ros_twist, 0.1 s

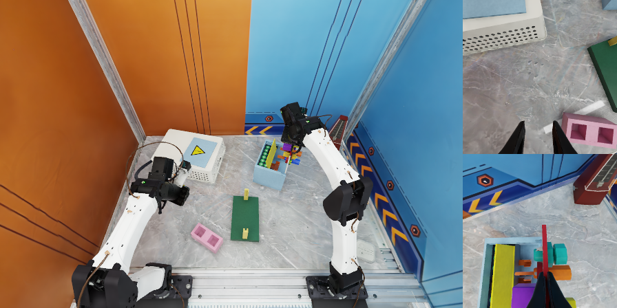R 505 -205 245, 58 -25 -78, -37 -93 3, 5. L 280 248 180, 44 -21 -88, -42 -91 1, 31. Camera -127 61 900, 64 0 -77, 0 -100 0

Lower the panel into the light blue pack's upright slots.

right_twist: {linear: {x: -0.004, y: 0.001, z: 0.002}, angular: {x: -0.04, y: -0.09, z: 0.00}}
right_gripper: {position: 0.000}
left_twist: {linear: {x: 0.000, y: 0.000, z: 0.000}, angular: {x: 0.00, y: 0.00, z: 0.00}}
left_gripper: {position: 0.032}
